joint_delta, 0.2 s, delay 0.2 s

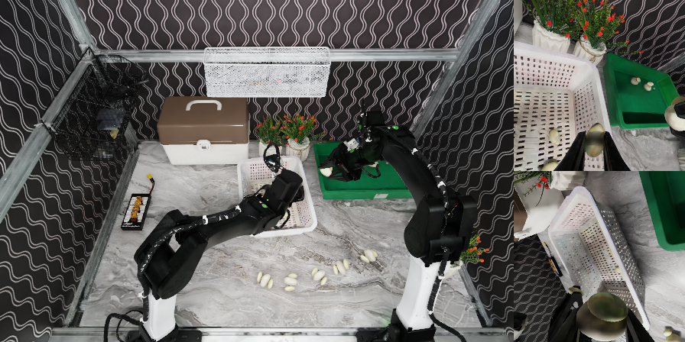R joints 7 115 110 -65 -36 39, 436 -153 194, 19 62 -76, -36 -67 -64, 41. L joints -47 109 74 5 -22 -45, 417 -45 165, 83 -32 -47, -7 -88 47, 18. Camera -124 56 884, 63 0 -78, 0 -100 0

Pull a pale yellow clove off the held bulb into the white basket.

R401542562463681234493 L531597548384554607493
